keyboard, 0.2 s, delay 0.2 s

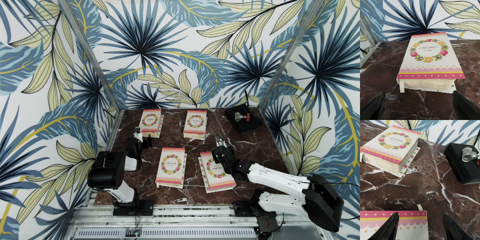R 209 751 416, 0 54 84, 96 -23 14, 62. L -263 787 531, -2 32 95, 100 3 1, 93. Camera 879, -2 77 64, 100 3 0

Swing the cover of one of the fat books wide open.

R> a19 r1 s15 k1 q1 l3 x11
